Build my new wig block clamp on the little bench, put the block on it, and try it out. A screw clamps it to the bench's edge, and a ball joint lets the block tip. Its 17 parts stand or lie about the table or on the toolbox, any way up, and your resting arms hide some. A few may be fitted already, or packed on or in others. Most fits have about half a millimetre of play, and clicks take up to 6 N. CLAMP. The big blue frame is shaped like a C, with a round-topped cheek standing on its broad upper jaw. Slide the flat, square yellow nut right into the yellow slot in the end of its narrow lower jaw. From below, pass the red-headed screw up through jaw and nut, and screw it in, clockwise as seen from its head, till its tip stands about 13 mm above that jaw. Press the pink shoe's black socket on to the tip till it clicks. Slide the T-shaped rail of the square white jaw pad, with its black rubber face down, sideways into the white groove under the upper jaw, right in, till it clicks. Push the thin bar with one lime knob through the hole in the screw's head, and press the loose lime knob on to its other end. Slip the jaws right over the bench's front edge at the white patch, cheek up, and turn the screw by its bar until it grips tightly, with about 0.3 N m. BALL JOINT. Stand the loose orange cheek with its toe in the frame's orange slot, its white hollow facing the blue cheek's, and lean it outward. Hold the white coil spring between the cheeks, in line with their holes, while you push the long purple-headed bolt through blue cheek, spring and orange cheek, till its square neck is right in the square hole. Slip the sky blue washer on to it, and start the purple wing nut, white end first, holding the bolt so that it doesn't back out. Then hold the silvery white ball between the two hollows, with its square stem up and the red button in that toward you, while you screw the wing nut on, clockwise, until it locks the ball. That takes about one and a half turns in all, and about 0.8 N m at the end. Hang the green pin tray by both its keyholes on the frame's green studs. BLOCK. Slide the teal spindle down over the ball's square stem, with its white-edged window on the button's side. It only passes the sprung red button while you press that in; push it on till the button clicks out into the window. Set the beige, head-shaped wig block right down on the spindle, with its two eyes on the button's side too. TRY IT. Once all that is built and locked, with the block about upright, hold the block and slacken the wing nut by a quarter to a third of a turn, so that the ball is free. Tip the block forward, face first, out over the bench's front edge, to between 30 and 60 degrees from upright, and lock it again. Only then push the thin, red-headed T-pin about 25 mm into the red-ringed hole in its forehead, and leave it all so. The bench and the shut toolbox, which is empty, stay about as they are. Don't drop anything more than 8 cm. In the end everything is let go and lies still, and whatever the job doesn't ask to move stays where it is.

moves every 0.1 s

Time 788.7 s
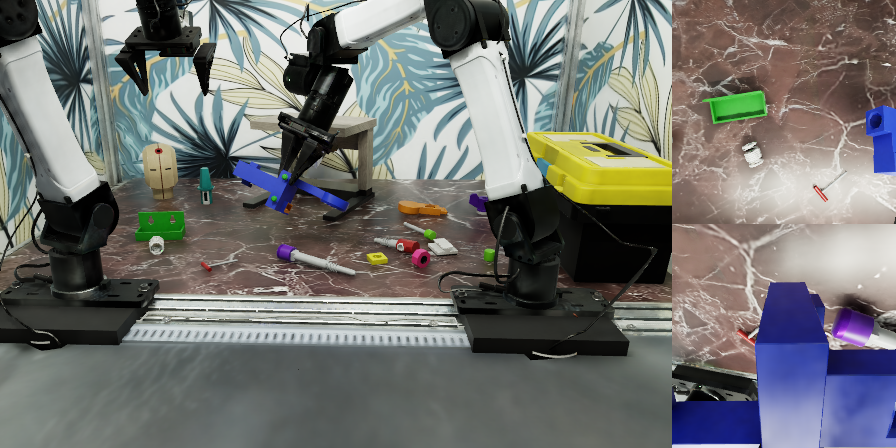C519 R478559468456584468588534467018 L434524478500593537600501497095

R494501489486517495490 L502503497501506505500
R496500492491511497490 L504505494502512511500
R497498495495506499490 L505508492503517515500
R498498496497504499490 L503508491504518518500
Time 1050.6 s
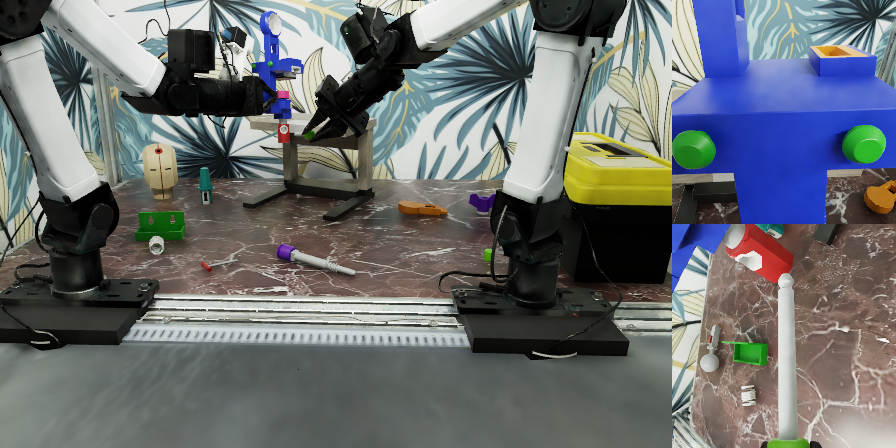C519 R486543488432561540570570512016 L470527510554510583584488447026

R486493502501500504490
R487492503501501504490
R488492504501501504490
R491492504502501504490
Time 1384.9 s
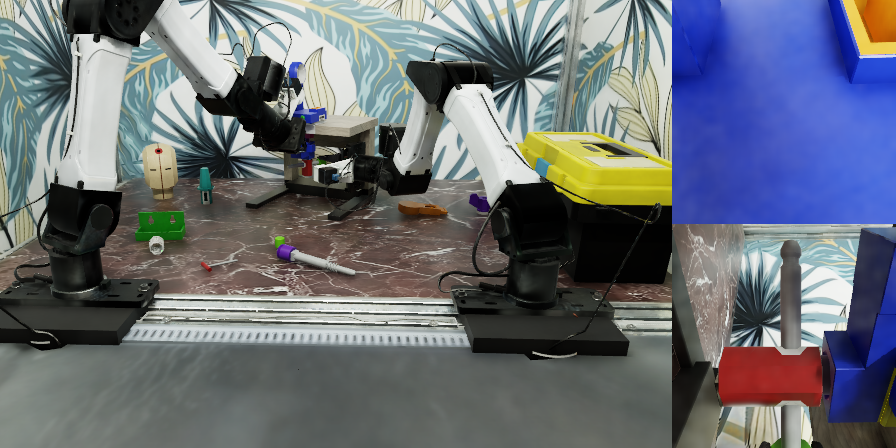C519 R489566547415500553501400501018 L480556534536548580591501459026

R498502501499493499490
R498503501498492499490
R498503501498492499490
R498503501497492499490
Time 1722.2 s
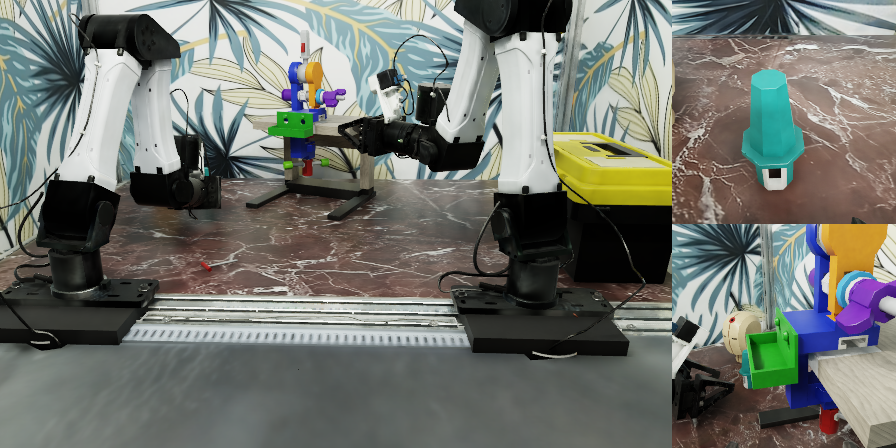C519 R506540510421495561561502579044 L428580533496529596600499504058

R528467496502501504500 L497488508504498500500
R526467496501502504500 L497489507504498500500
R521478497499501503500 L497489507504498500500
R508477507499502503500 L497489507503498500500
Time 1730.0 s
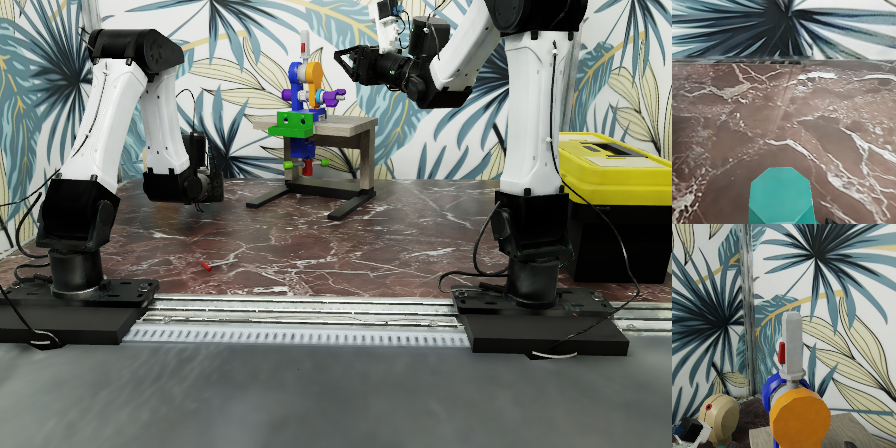C519 R502508524424481562563501577044 L426581548493526596600500507036

hold
hold
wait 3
L501496499497501500490
L502491499494502501490
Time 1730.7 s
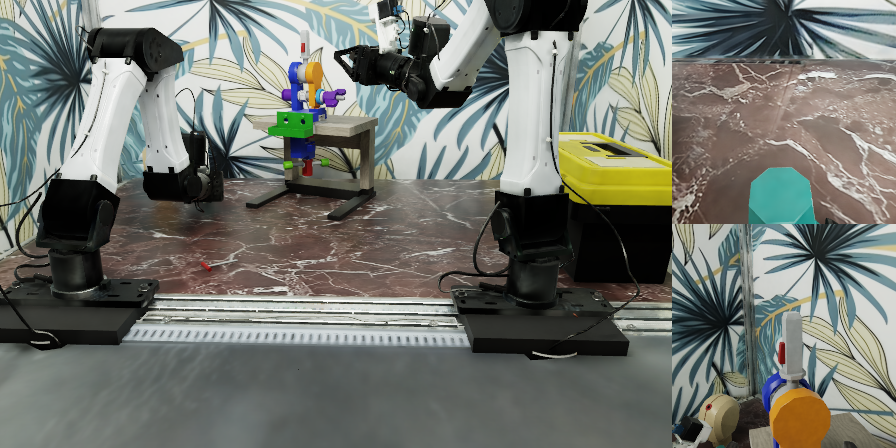C519 R502508524424481562563501577044 L426581548493527596600500507036

L505475507495504500490
L507463515497506500490
L509454525497509500490
L511449530497511500490
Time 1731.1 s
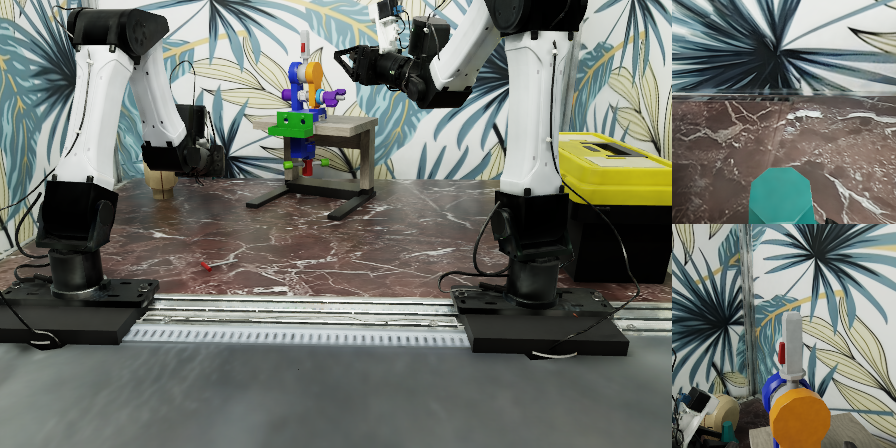C519 R502508524424481562563501577044 L427565553498527596600499503036

L511447528497512500490
L511447524496512501490
L510448517495512502490
L509446513494512502490
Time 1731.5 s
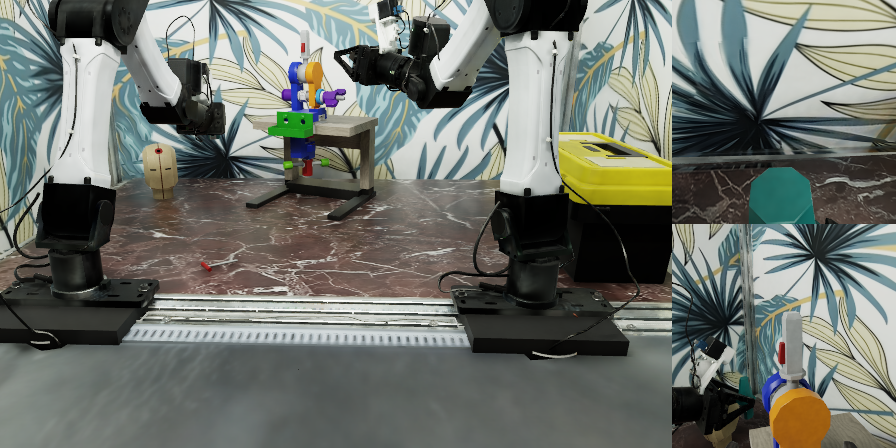C519 R502508524424481562563501577044 L430544562507525596600498493036

L507443507495511502490
L506441503496509503490
L518446497496509503490
L530451493496509503490
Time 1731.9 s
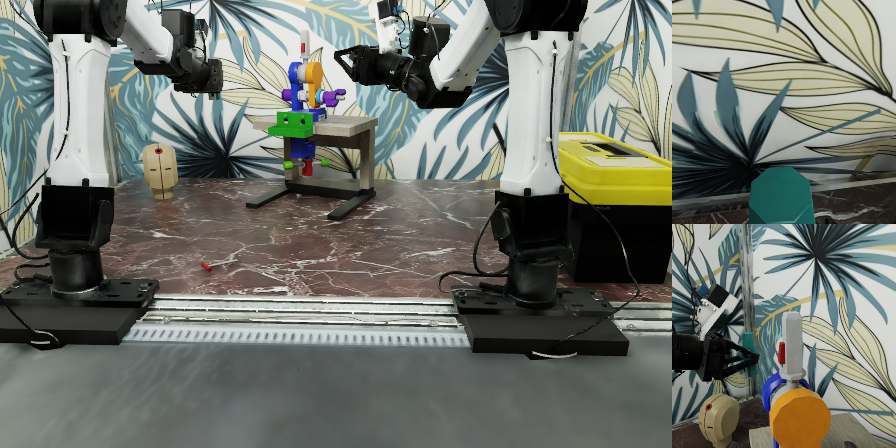C519 R502508524424481562563501577044 L431523564514525596599498486036

L543457489496509502490
L552459486497509502490
L554459481497508502490
L550457479498506502490
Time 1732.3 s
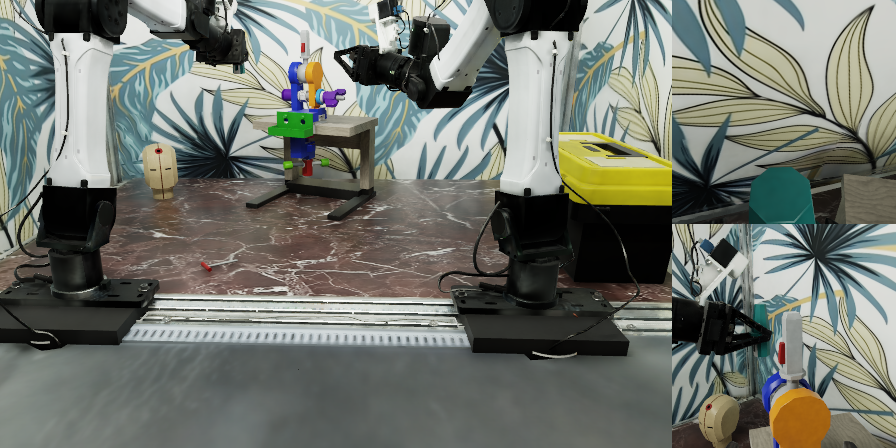C519 R502508524424481562563501577044 L449509560525527593597499475036

L544455475499505502490
L541453472500504501490
L538454467499504501490
L536454465499504501490
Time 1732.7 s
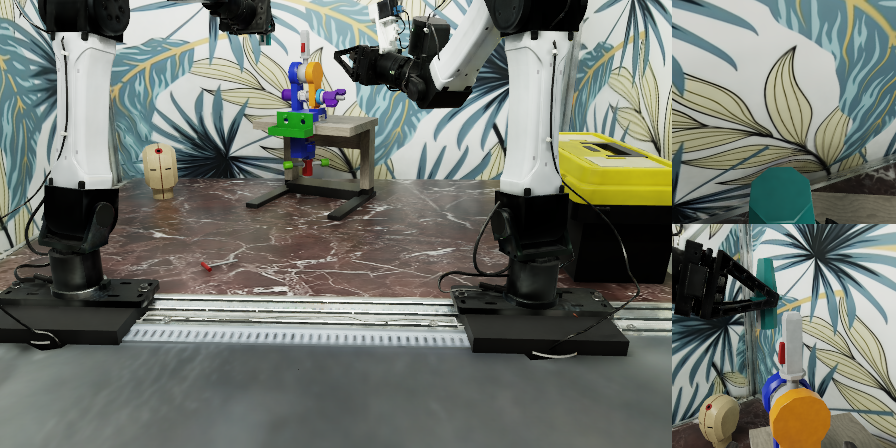C519 R502508524424481562563501577044 L464494551532527591594500467036

L533455462500504500490
L531456460500504500490
L529459462501504499490
L528460466503504498490
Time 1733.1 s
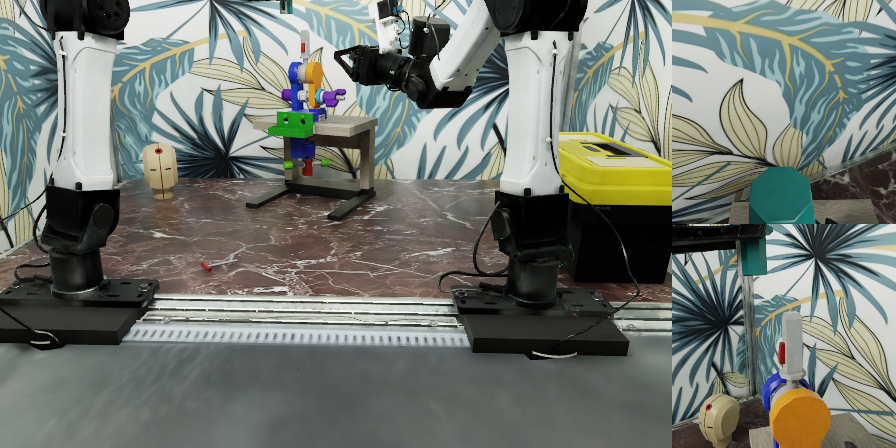C519 R502508524424481562563501577044 L476481540539525589592500460036

L522477485503502498490
L516494502503500498490
L510509516
L508517522
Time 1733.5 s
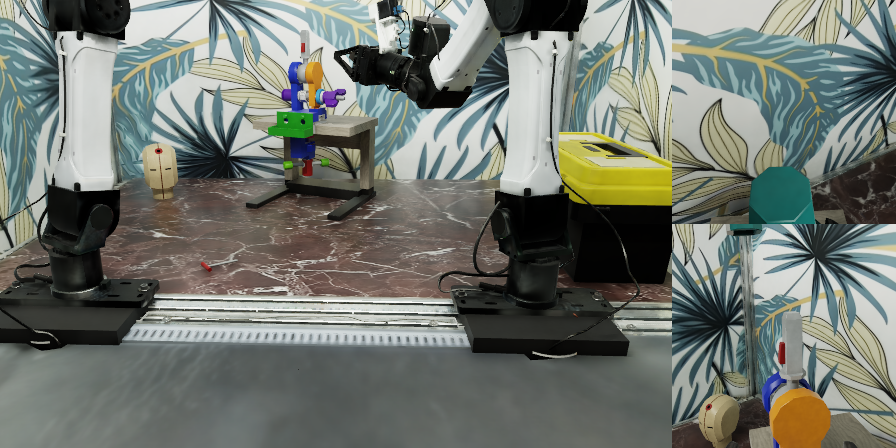C519 R502508524424481562563501577044 L482474535543520588590499456036

L509523525499498500490
L507524523498498501490
L506523521498498501490
L506520517
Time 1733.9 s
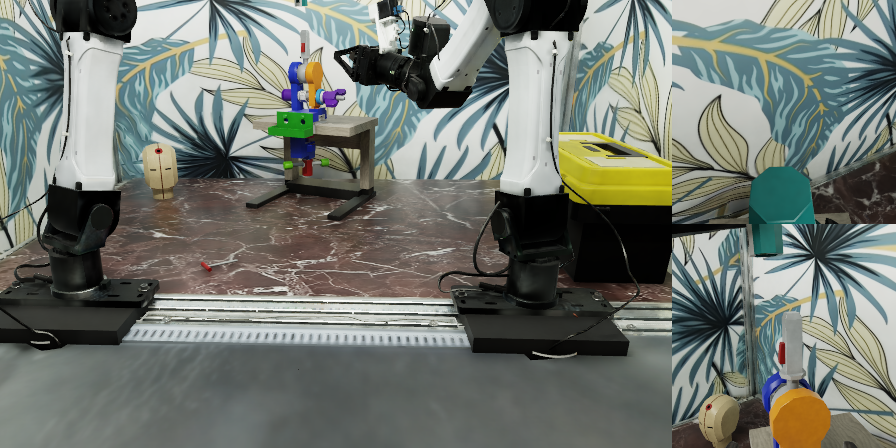C519 R502508524424481562563501577044 L483477538542521588590499457036

L507518516
L507520517
L507520517
L507522518498498501490
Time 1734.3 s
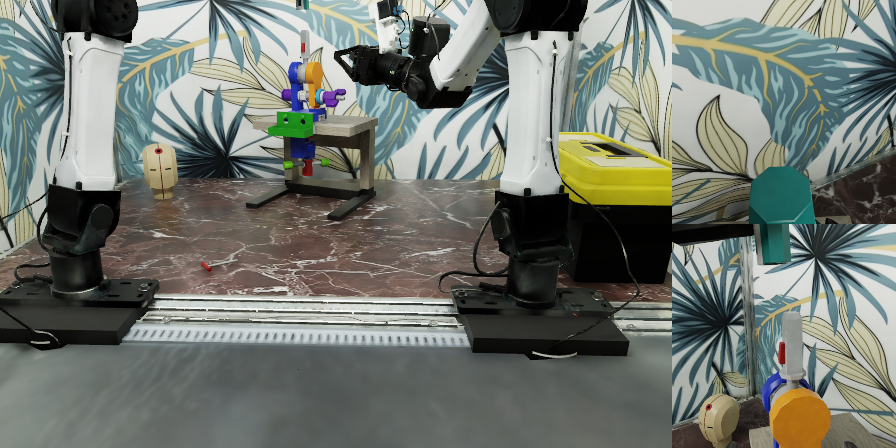C519 R502508524424481562563501577044 L484479540542520588590499457036

L506521517
L505519516
L504515513
L503512512
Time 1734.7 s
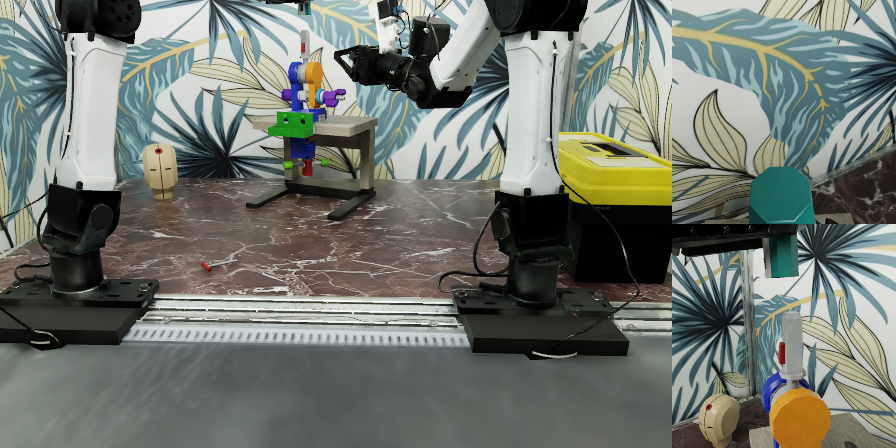C519 R502508524424481562563501577044 L485481541542522588590499457036

L503512512
L503512512
L503511510
L502508507
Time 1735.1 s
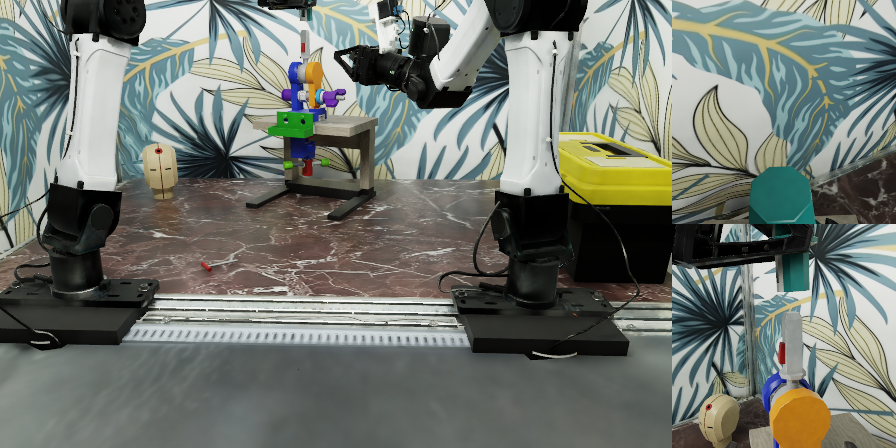C519 R502508524424481562563501577044 L485485543541523588591499458036

L500501502
L499497500
L499496499
L499497499
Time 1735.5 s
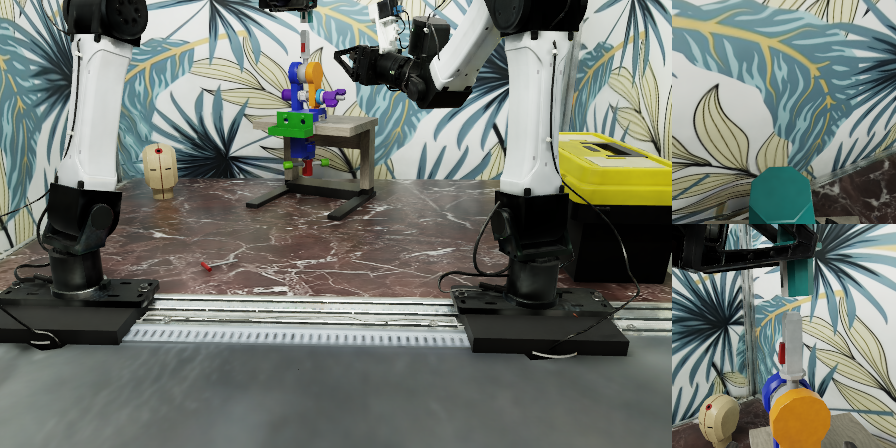C519 R502508524424481562563501577044 L485485544541522589591499459036

L500498499
L500498499
L500498499
L500498499
L500498499
L500498499
L499500499
L498501498500500501490
L498503498
L497505498499500502490
L497506497
L496506497
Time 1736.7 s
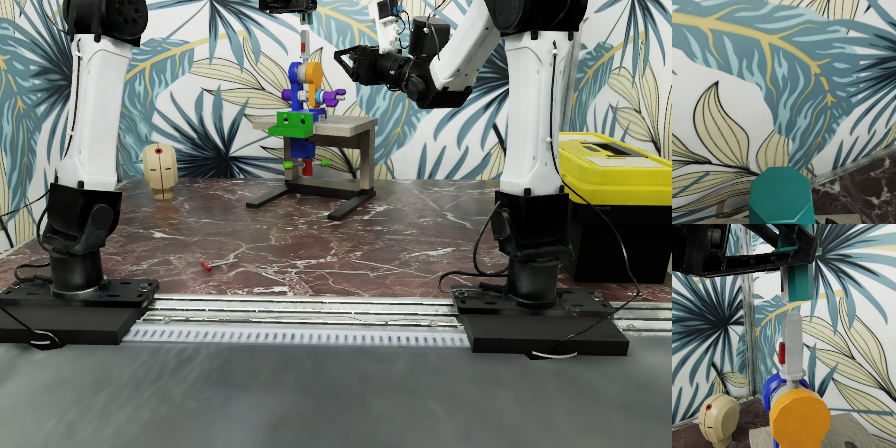C519 R502508524424481562563501577044 L485486544540524588591499459036

L496505497
L496500496
L496495495
L497495495
L497495495
L497496495
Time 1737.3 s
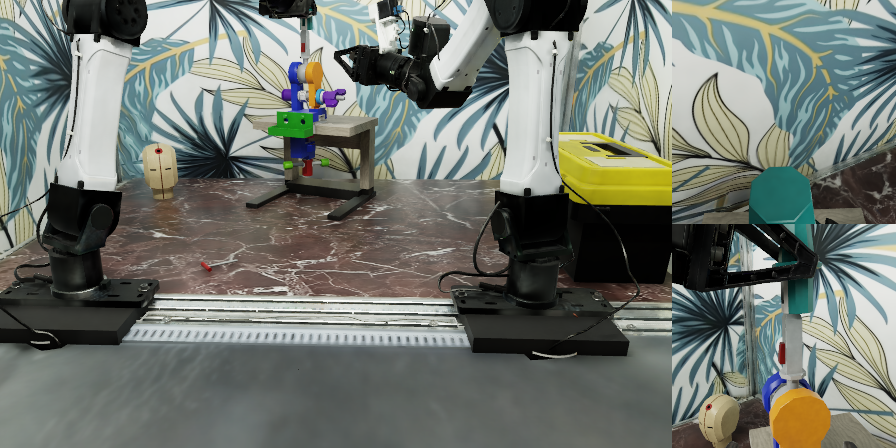C519 R502508524424481562563501577044 L485488544540525588591499459036

L497496496
L498495497
L499496498
L499498499
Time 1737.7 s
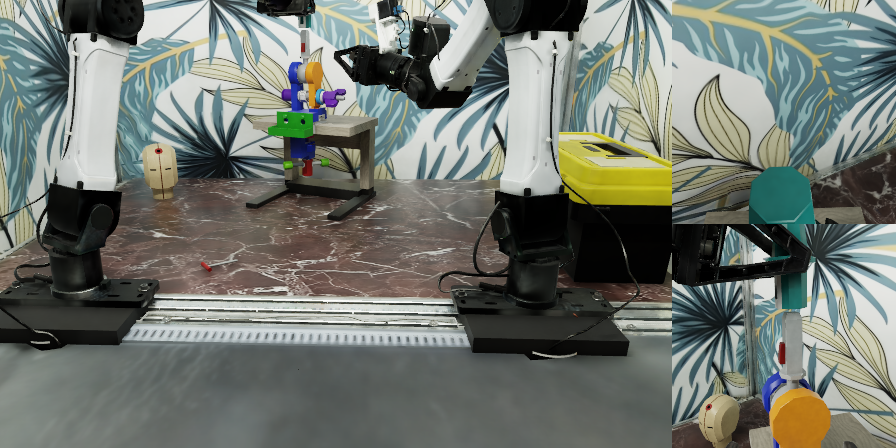C519 R502508524424481562563501577044 L485487543540524588591499459036

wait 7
L500501501499500500490
L501502501
L501503502498500499490
L501503501
L502505501
L502508501
L502510501
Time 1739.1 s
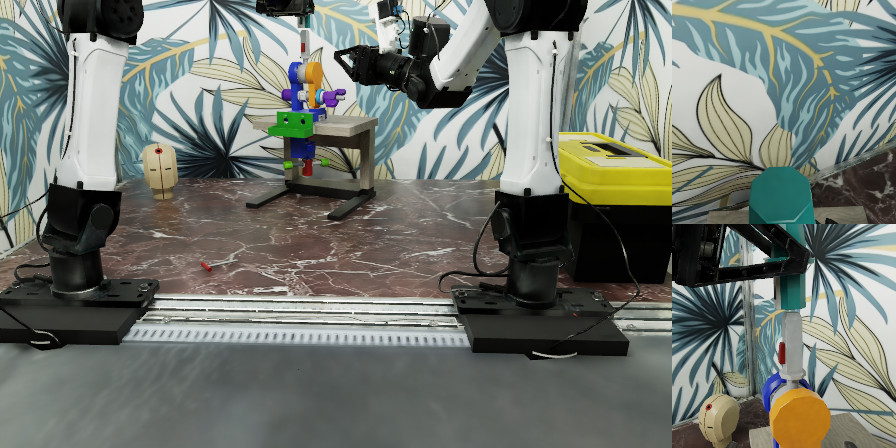C519 R502508524424481562563501577044 L484488544540525588591500459036

L502512501
L502507500
L501504500
L501504500
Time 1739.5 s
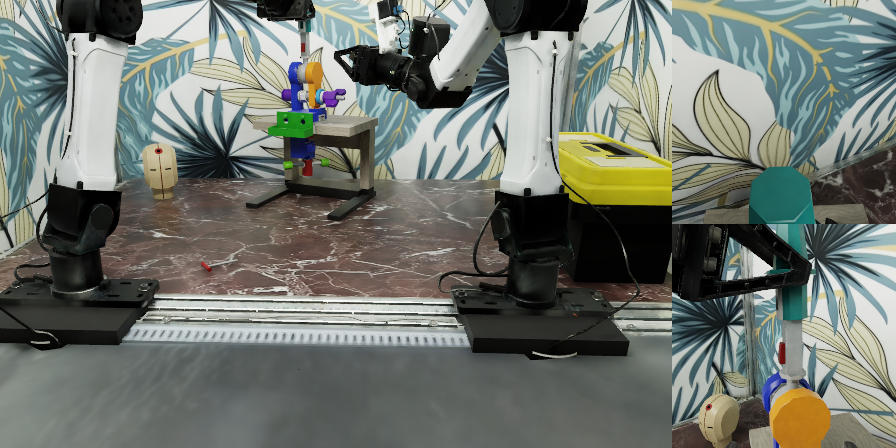C519 R502508524424481562563501577044 L484489544540524588591500459036

L501504500
L501504500
L501504500
L501504500
L501504500
L501503500
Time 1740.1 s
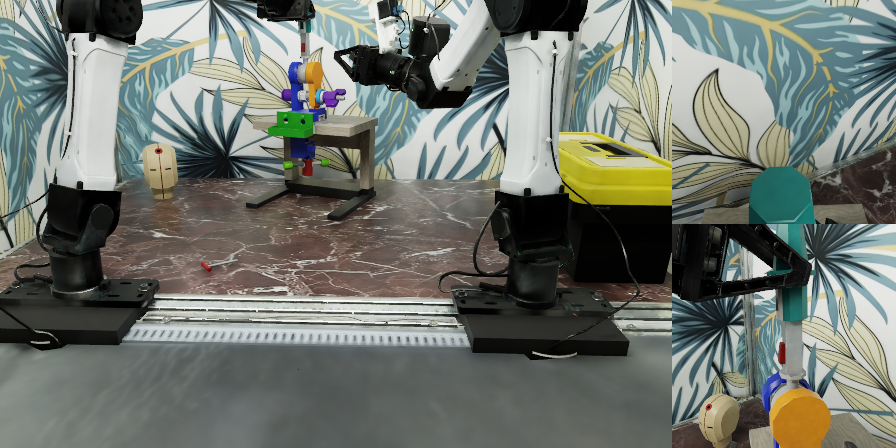C519 R502508524424481562563501577044 L484490544540524588591499459036

L501503500
L500503500
L500503500
L501503500
L500502500
L500502500
L500502500
L500502500
L500502500
L500502500
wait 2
L501502500
L501504500501500500490
L502506500
L502505500
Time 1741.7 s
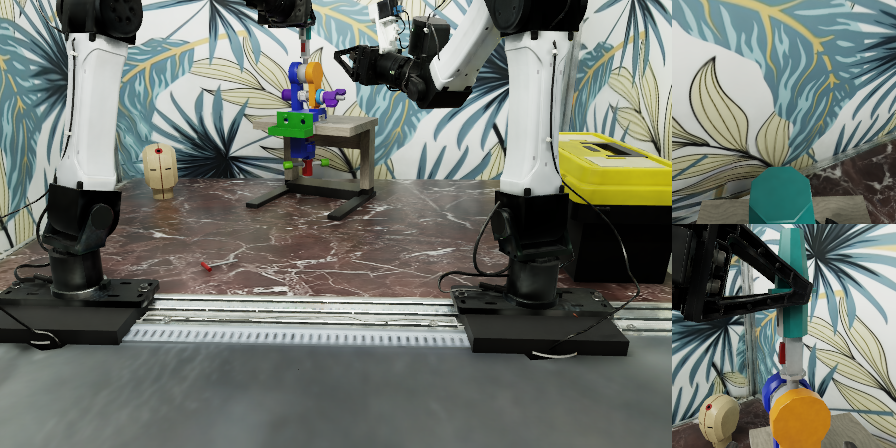C519 R502508524424481562563501577044 L485493544540527588591499459036

L502499499
L501500499
L501502499
L501502499501500500490
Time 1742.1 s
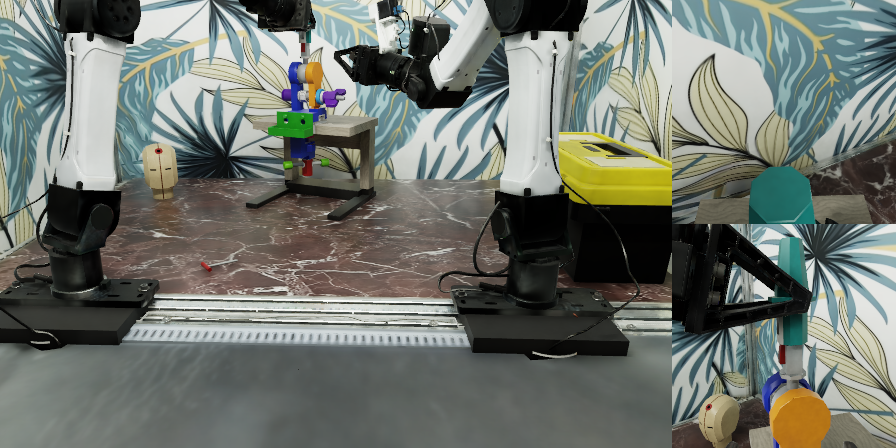C519 R502508524424481562563501577044 L485495544540526588591498459036

hold
hold
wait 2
L501501499501500500514
L500501500501499500512
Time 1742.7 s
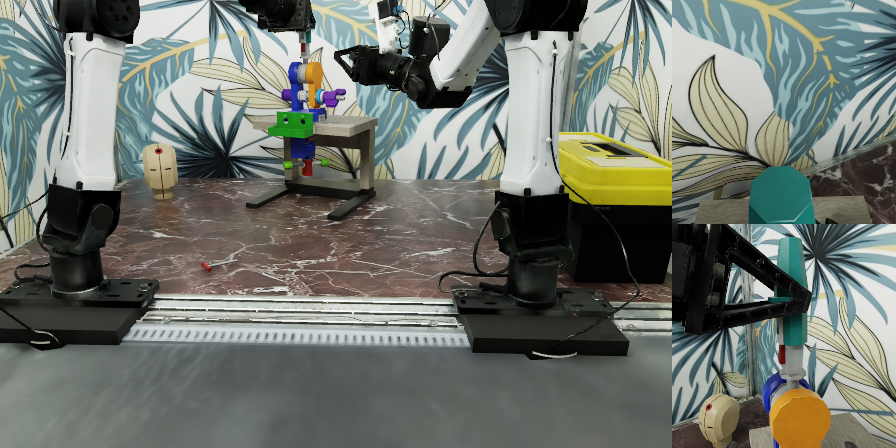C519 R502508524424481562563501577044 L484495544540526588591498459042

L500501500500499500511
L500495500
L501493500
L501493500
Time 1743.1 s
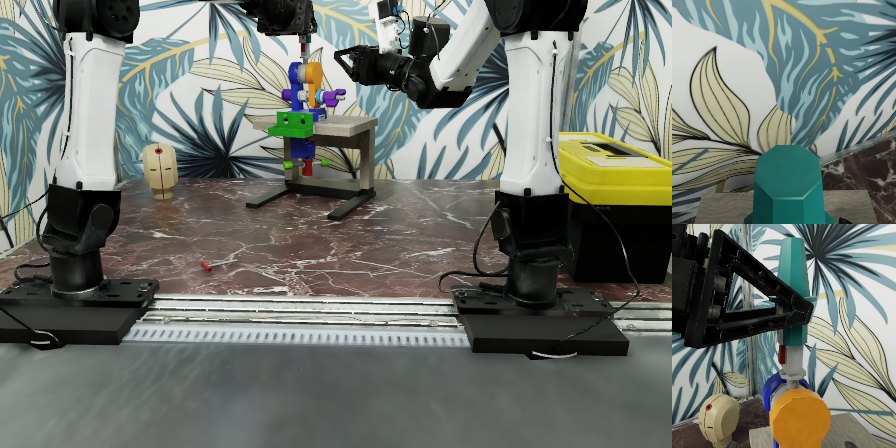C519 R502508524424481562563501577044 L484497544539527588592499460047

L496490490
L491488481
L487486472501499495500
L484484466501498492500
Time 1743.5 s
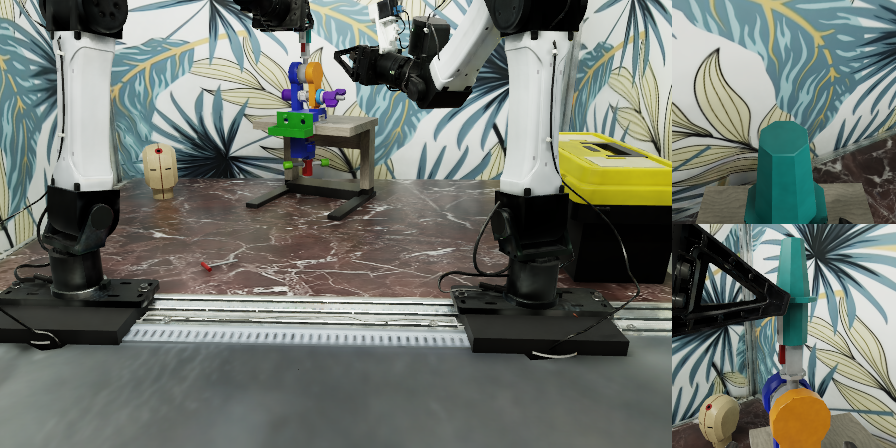C519 R502508524424481562563501577044 L482494538539526588592498460047

L488491473499497486500
L492498481496496480500
L495504488494496476500
L496508490493495474500
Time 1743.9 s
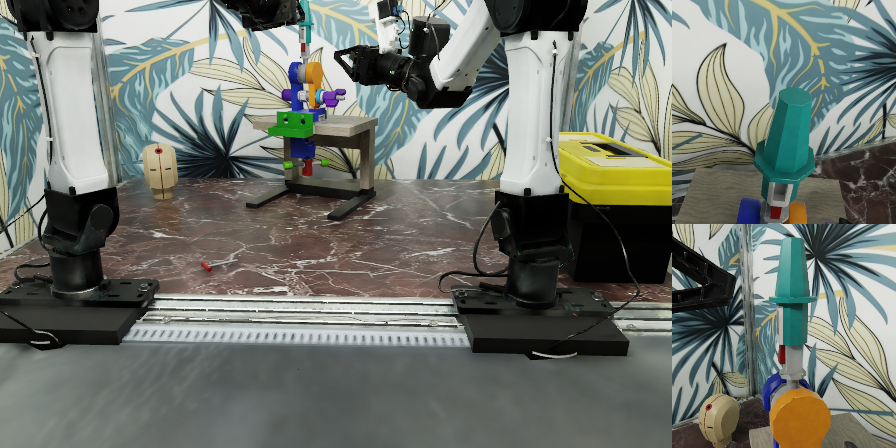C519 R502508524424481562563501577044 L478493531540522589591482464047

L496505489493495473460
L495500488494495472460
L494497487495496471474
L493497487495496471495
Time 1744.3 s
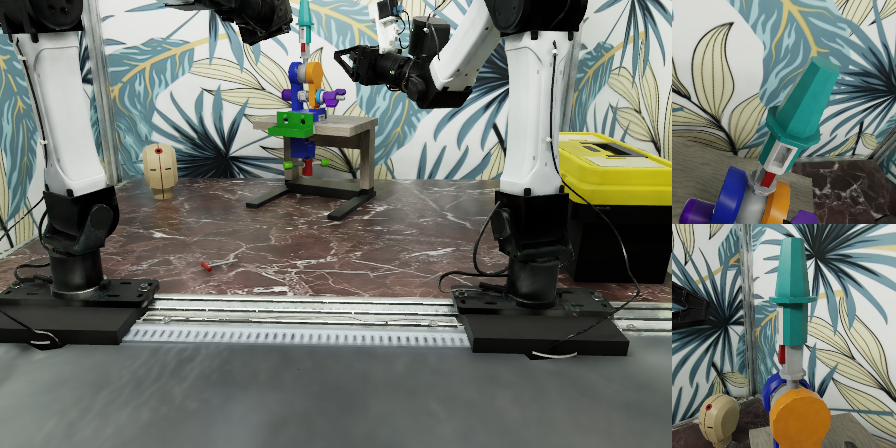C519 R502508524424481562563501577044 L477496527540520589586458470000

L494499486495496471500
L495501487495496471500
L497502491494497471500
L498502496494497471500
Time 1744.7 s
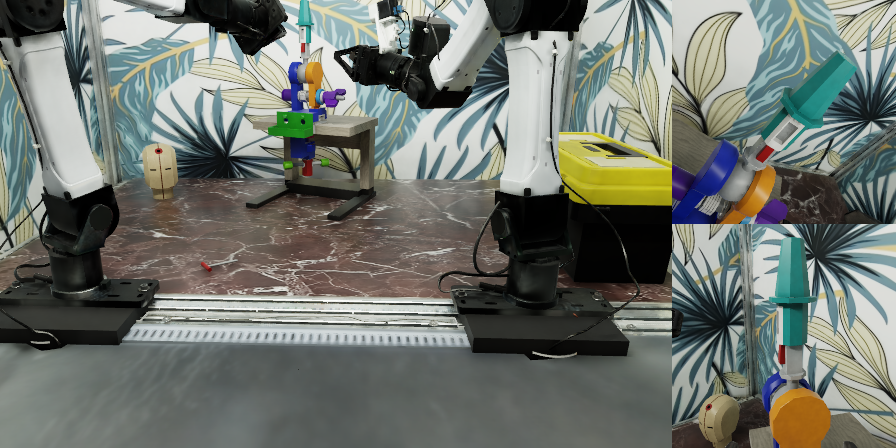C519 R502508524424481562563501577044 L475498522541515590573436477000

L501502506494497471500
L503504512494497471500
L505505516494498471500
L508512519493499472500
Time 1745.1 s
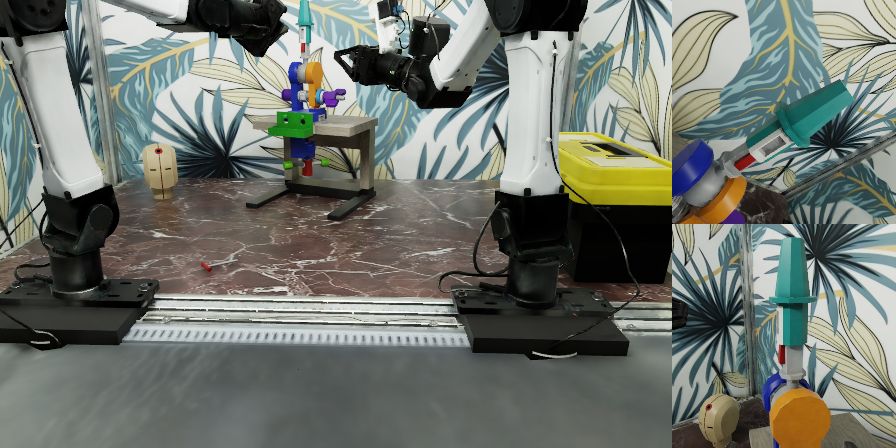C519 R502508524424481562563501577044 L476496523542508591556419481000

L509519520491500473500
L508519520491500473500
L507518519492500473500
L506517518492500474500
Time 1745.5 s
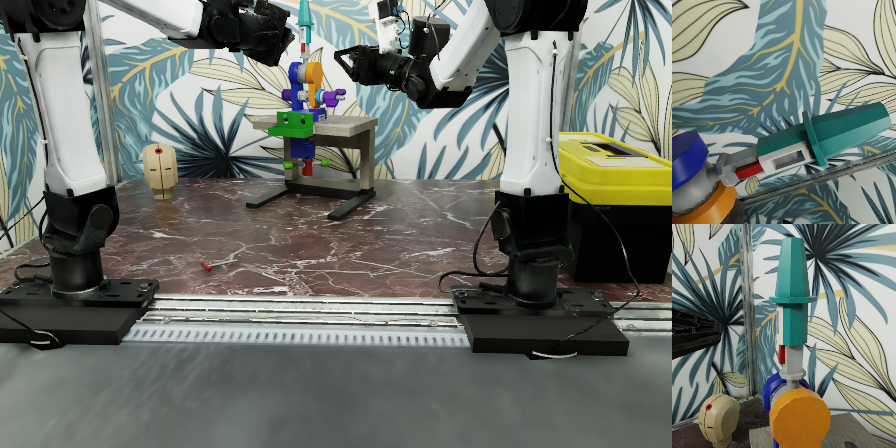C519 R502508524424481562563501577044 L478500529541504591531406490000

L505515514494501480500
L504514512494501482500
L503513511495502483500
L503514510495502486500
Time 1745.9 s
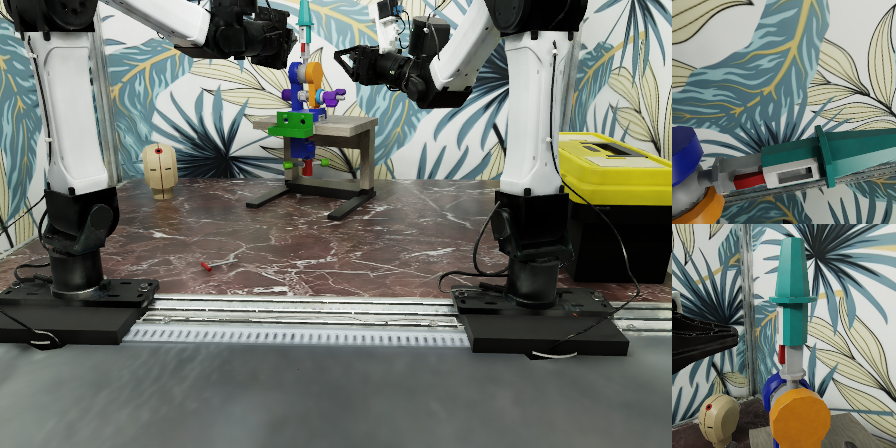C519 R502508524424481562563501577044 L479501532541500591513401494000

L504518510495502488500
L504520510494502489500
L505521510494502490500
L504521509494502491500
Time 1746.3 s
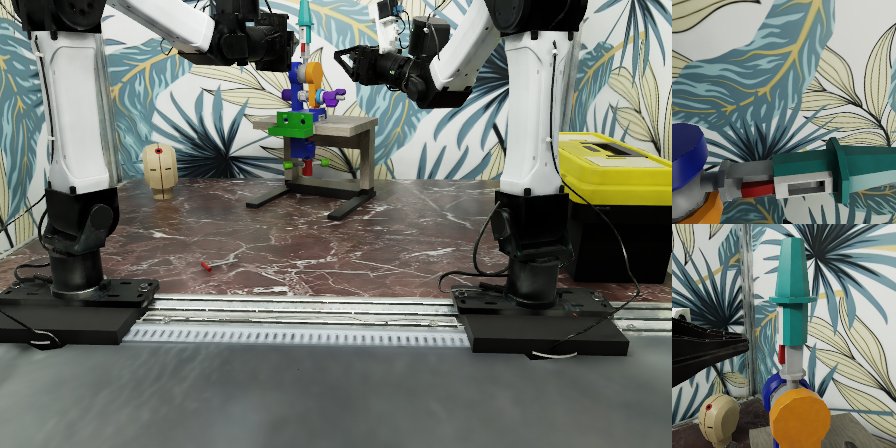C519 R502508524424481562563501577044 L480503534541498591502400497000

L503519507495502494500
L502516505497502497500
L502515505497502499500
L502515505497502500500
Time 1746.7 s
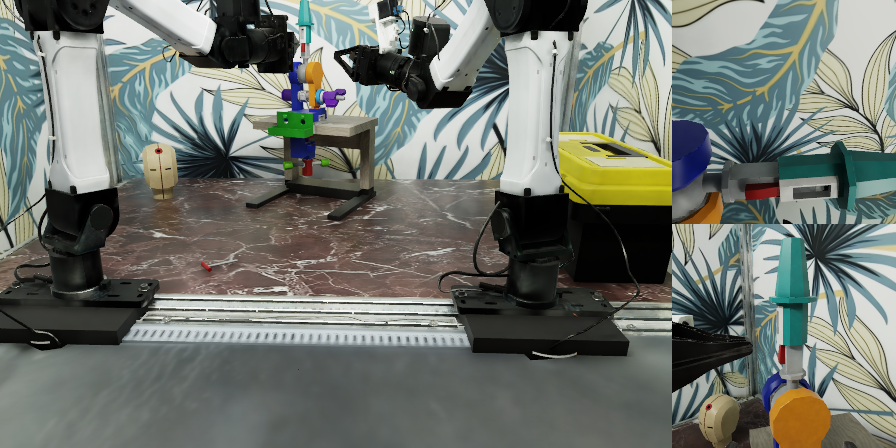C519 R502508524424481562563501577044 L480503534541498591498400498000

L502516505497502500500
L502514504
L502510502
L502503500
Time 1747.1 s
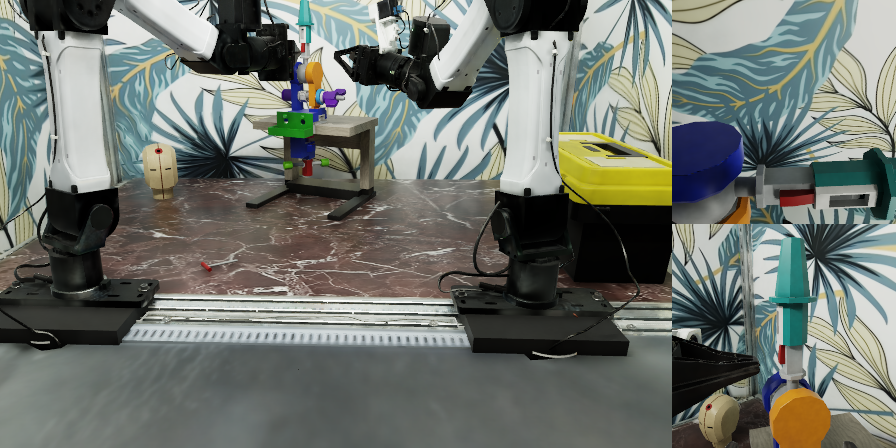C519 R502508524424481562563501577044 L480508535542500591498400501000

hold
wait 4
L500500502
L501500504
L503500507
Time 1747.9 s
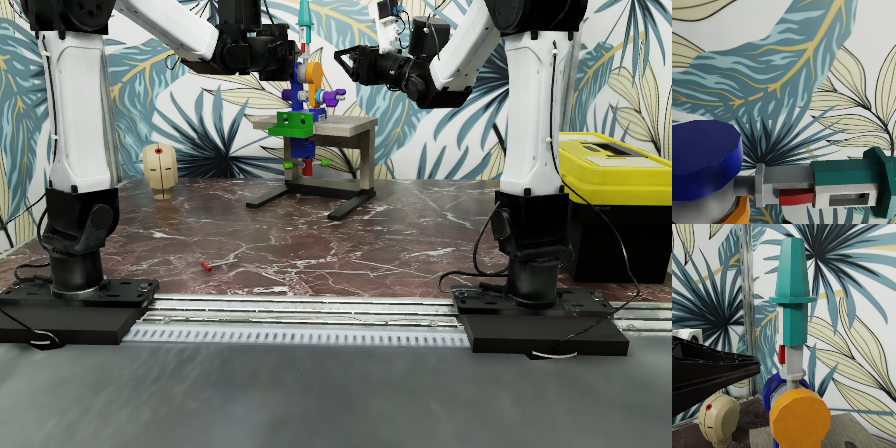C519 R502508524424481562563501577044 L481508535542500591498400501000

L503499509
L504495509
L503489509
L503486507
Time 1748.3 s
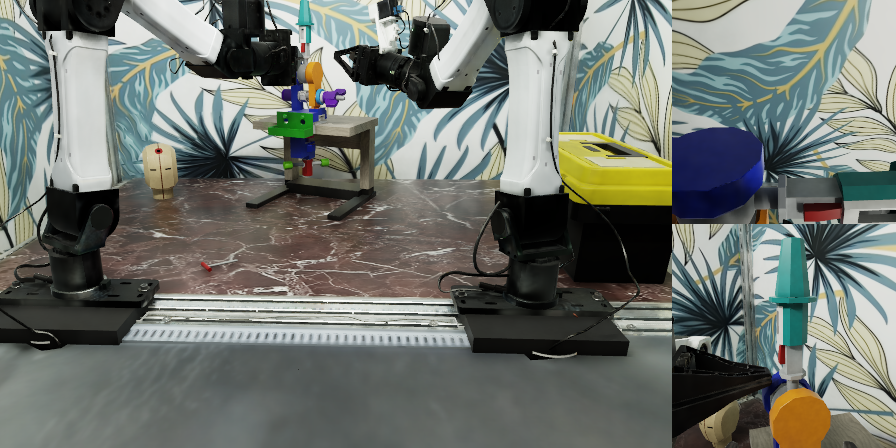C519 R502508524424481562563501577044 L481510538542502591499400502000

L502488505
L501491503
L501492503
L501491502
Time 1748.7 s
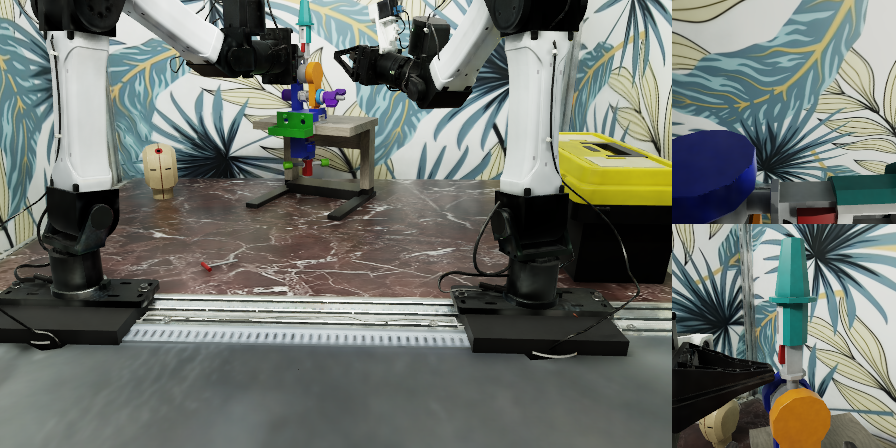C519 R502508524424481562563501577044 L482510538542501591499400502000

L501491502
L501492502
L500496502
hold
